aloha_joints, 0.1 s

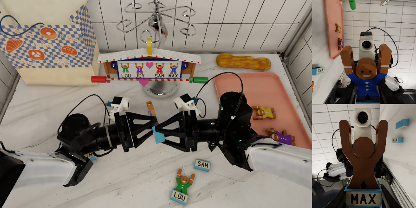R joints 24 92 39 40 -67 82, 264 -15 190, -3 100 -9, -8 -9 -99, 47. L joints -28 99 30 71 45 -96, 291 7 187, 27 -96 4, 6 5 100, 32. Camera 4 5 714, 56 -1 -83, -1 -100 1
[-0.496, 1.723, 0.526, 1.247, 0.794, -1.683, 0.35, 0.424, 1.608, 0.677, 0.695, -1.164, 1.436, 0.51]

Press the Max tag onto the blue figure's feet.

[-0.508, 1.719, 0.521, 1.258, 0.815, -1.686, 0.00, 0.430, 1.575, 0.648, 0.712, -1.114, 1.450, 0.04]
